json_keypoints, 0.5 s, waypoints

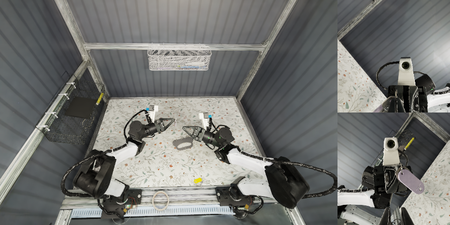R 259 -32 276, 35 92 15, 60 -9 -80, 12. L 301 35 290, 32 -93 18, -64 -7 76, 2. Camera -119 67 876, 63 -2 -78, -3 -100 1
{"right": {"points": [217.3, -143.0, 258.3, 249.5, -30.5, 289.3, 268.8, -33.6, 263.6]}, "left": {"points": [263.0, 147.1, 267.8, 293.7, 34.6, 298.3, 308.0, 36.1, 281.3]}}

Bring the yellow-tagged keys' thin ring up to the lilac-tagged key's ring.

{"right": {"points": [177.8, -160.3, 234.7, 211.6, -44.3, 222.3, 225.7, -57.8, 190.5]}, "left": {"points": [275.3, 161.6, 275.1, 331.9, 55.5, 267.8, 341.0, 63.3, 251.8]}}
